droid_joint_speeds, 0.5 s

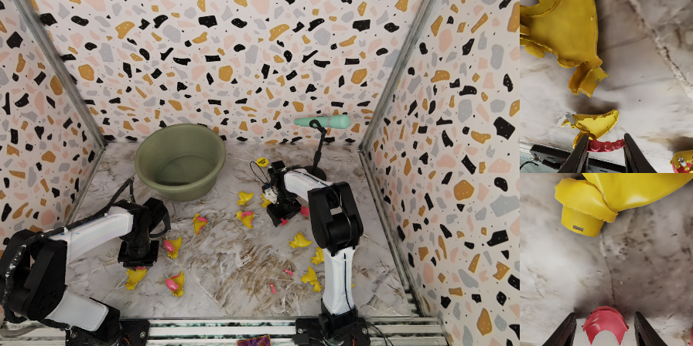R joints 18 118 82 -56 0 -14, 352 -189 16, -2 0 -100, 54 -84 -1, 53. L joints -21 86 49 -65 -6 -28, 173 256 43, -16 17 -97, 10 -98 -19, 31. Camera -161 -72 876, 65 -4 -76, -2 -100 3

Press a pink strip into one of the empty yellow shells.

[0.00, 0.00, 0.00, 0.00, 0.00, 0.00, 0.41, -0.01, 0.00, 0.00, 0.00, -0.01, -0.01, 1.00]
